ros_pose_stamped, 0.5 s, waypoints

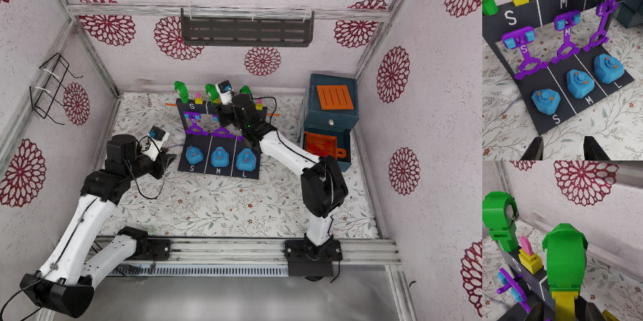R 458 34 273, 77 56 -31, 59 -81 0, 35. L 258 191 259, 67 -47 -58, -58 -82 -1, 36. Camera -150 -33 972, 48 -1 -88, 0 -100 2
right_pose: {position: {x: 0.4584, y: 0.0336, z: 0.2732}, orientation: {x: -0.770, y: -0.249, z: -0.559, w: 0.181}}
right_gripper: {position: 0.0347}
left_pose: {position: {x: 0.2575, y: 0.1906, z: 0.2588}, orientation: {x: 0.846, y: -0.270, z: 0.440, w: 0.136}}
left_gripper: {position: 0.0363}

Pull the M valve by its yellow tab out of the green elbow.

right_pose: {position: {x: 0.4582, y: 0.0345, z: 0.2682}, orientation: {x: -0.773, y: -0.247, z: -0.554, w: 0.184}}
right_gripper: {position: 0.0000}
left_pose: {position: {x: 0.2573, y: 0.1906, z: 0.2587}, orientation: {x: 0.846, y: -0.270, z: 0.439, w: 0.136}}
left_gripper: {position: 0.0356}
